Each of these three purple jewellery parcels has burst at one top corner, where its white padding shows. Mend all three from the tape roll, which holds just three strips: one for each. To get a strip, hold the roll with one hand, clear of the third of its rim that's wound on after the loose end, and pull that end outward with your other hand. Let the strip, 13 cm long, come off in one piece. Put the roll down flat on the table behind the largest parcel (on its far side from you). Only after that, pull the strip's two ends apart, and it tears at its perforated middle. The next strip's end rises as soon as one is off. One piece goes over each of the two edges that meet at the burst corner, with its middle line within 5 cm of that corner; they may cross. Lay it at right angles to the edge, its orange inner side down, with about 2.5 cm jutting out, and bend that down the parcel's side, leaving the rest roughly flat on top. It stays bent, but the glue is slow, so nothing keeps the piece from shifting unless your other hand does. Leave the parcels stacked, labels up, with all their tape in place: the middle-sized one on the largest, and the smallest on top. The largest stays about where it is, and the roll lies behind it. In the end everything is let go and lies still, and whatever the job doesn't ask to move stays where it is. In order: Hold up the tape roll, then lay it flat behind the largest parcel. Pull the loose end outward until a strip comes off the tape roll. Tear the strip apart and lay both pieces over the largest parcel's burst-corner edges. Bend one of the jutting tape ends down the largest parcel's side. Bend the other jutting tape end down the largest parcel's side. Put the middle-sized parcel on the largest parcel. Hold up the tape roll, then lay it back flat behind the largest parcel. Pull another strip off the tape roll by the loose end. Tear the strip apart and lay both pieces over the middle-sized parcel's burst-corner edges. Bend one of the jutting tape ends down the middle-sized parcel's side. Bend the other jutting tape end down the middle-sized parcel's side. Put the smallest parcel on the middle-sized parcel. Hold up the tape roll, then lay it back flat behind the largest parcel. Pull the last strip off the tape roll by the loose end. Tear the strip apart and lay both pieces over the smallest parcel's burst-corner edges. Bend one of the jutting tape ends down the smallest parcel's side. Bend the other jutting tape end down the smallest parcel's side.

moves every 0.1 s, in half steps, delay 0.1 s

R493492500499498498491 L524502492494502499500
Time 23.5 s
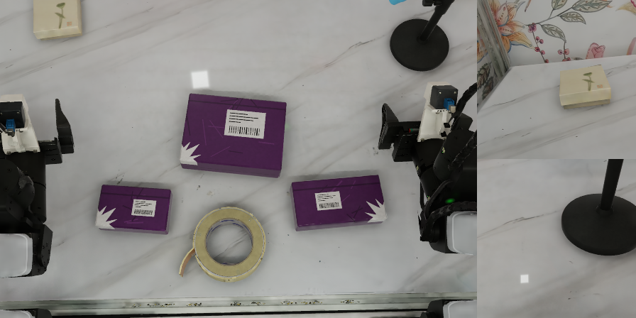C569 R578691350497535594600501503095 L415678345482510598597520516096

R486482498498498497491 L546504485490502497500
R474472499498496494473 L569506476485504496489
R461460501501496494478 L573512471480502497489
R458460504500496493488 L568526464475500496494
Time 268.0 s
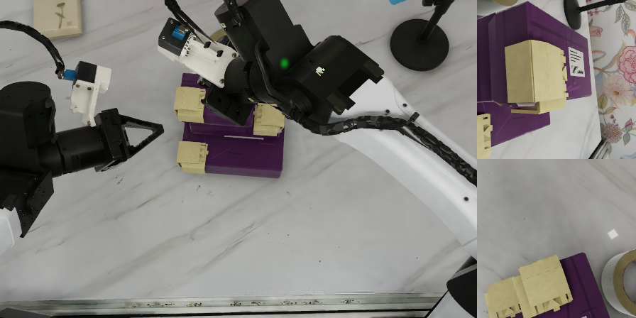C569 R489652339445574538542486590000 L474665327583539541547413487000

R501508502
R501508502
R500508500
R500508500
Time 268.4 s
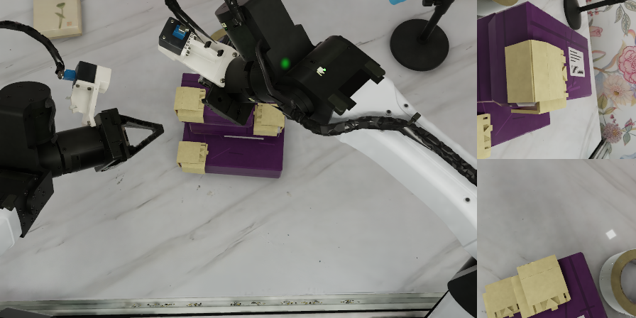C569 R489652340445574538542485590000 L474665327583539541547413487000

R500508500
R500506500
R500506500
R499508498
R500510497
R500510497
R500510497
R503496498497500500514 L493494498500500500514
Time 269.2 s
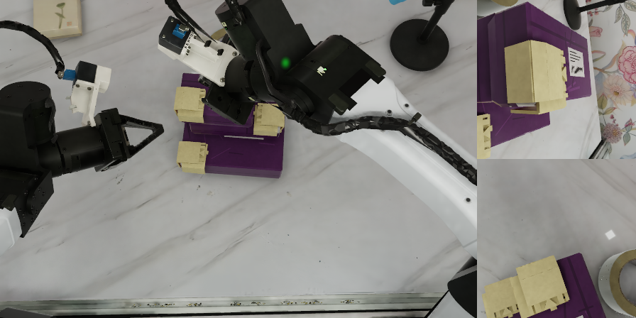C569 R489651340445574538542485589000 L474665327583538541547413486000

R506484495500500500511 L489488496500500500511
R512464493500500500530 L478476491500500500530
R517448490501500502521 L474468482498502501521
R522440486501500502533 L471468474496504501534
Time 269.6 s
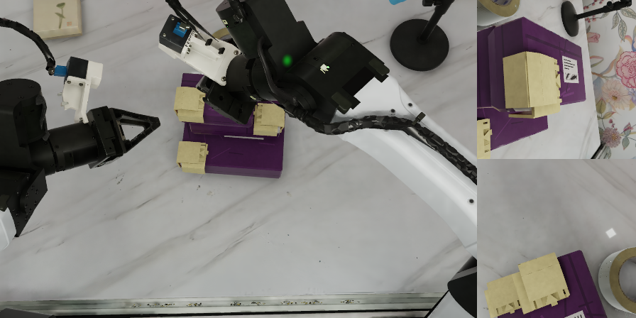C569 R490649339445575538542485590027 L471661328582537544547413485027

R527442483500500500523 L472470469493506500523
R532442476499500498532 L474478465490506500532
R535436474498500501521 L473480463488508501521
R536438471498500501515 L476484461488508501516
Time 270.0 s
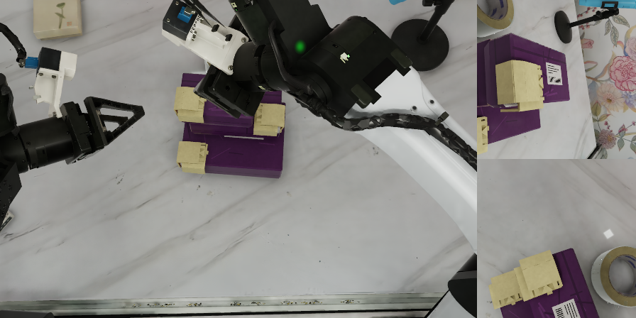C569 R493641338446574539542484589070 L465653327581536546548414484069

R537442470498498501505 L477484459488508501506
R529454471 L487496462489508498500
R521466475 L496506468489508498500
R515478479 L504512475489508498500
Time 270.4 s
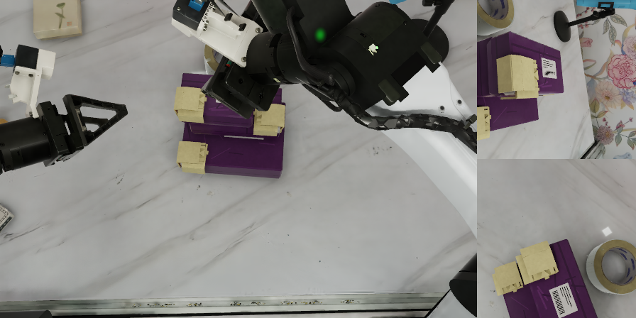C569 R496634336446575539543484589080 L461649324581537545549414484080

R510482483 L506512481490506497500
R506480485 L505508486493504498500
R505478486 L504508489493504498500
R504476489502498506500 L504508489493504498500
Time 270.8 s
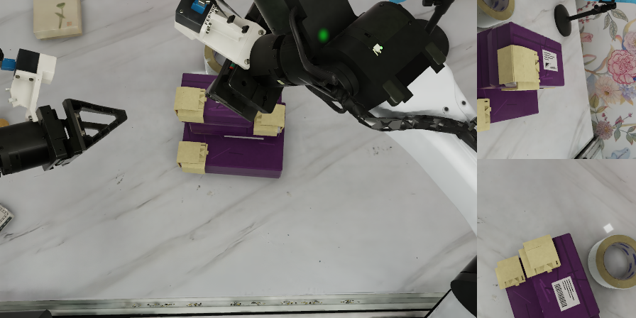C569 R497635335447576538542485589080 L461649322582538544548414485080

R504478489 L504508489494504499500
R502484493 L502506493
R500492497 L502504496
hold
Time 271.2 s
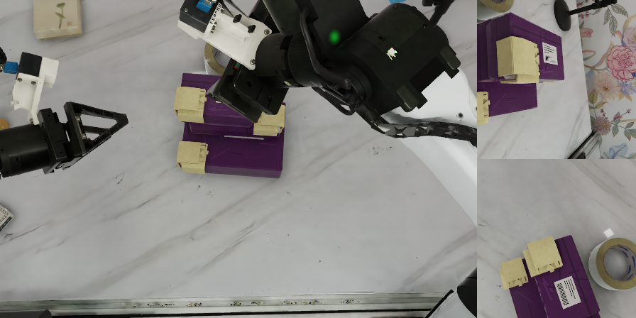C569 R498631334445574538542485590080 L461650321582539542548413486080

R500504503
R500504503
R500504503
R498504501
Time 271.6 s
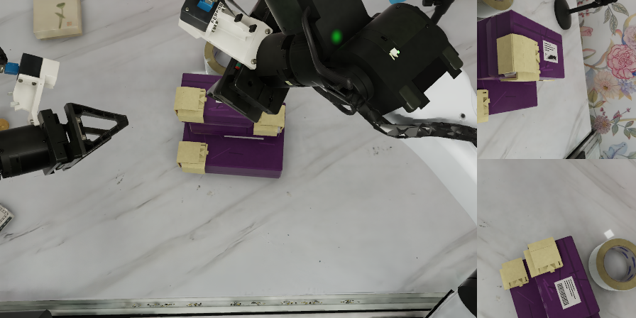C569 R498631334445574538542485590080 L461650321582539541548413486080

R498504501
R498504501
R498504501
R498504501
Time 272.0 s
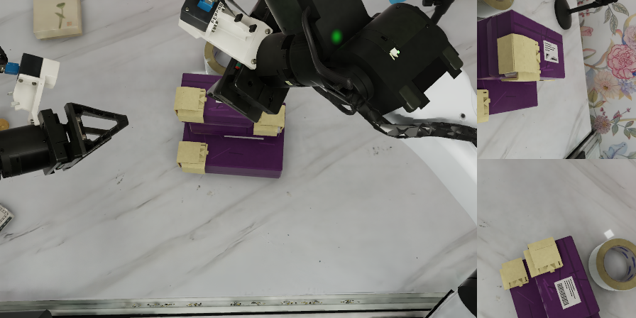C569 R498631334445574538542485590080 L461650321582539541548413487080

R498504501
R498504501
hold
R498504501
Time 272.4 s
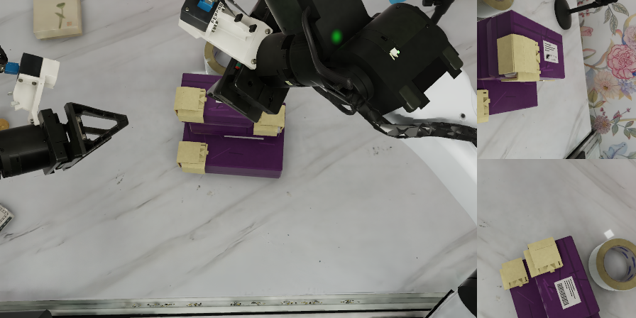C569 R498631334445574538542485590080 L461650321582539541548413487080

R498504501
hold
hold
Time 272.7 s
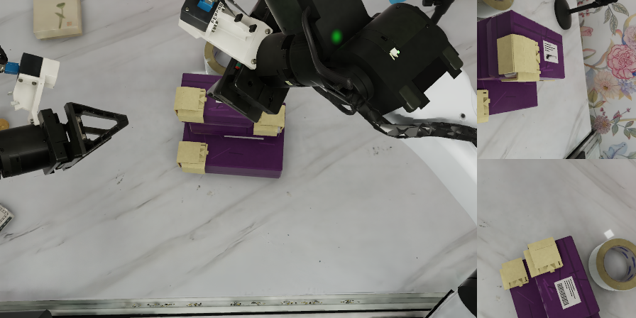C569 R498631334445574538542485590080 L461650321582539541548413487080

hold
hold
hold
hold
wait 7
done
